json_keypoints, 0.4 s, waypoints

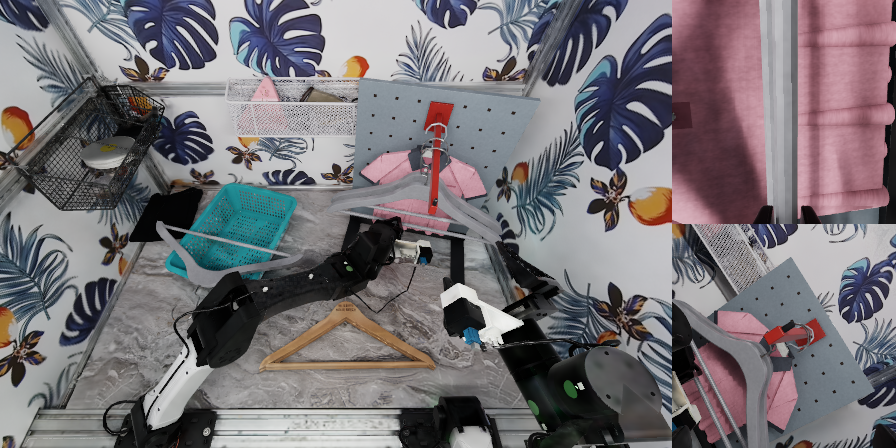R 165 -263 423, 97 25 2, 12 -55 83, 93. L 433 -217 196, 85 -48 -20, -19 7 -98, 13. Camera -55 -61 798, 63 0 -78, 0 -100 0
{"right": {"points": [48.3, -292.1, 420.5, 157.7, -231.7, 376.3, 171.3, -293.4, 469.9]}, "left": {"points": [330.9, -159.4, 220.6, 430.2, -215.9, 180.3, 436.5, -218.1, 212.5]}}

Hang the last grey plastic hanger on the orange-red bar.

{"right": {"points": [48.8, -291.0, 419.8, 159.0, -232.1, 375.4, 171.7, -293.2, 469.7]}, "left": {"points": [330.6, -159.1, 219.8, 428.2, -214.6, 170.2, 438.3, -218.1, 221.6]}}
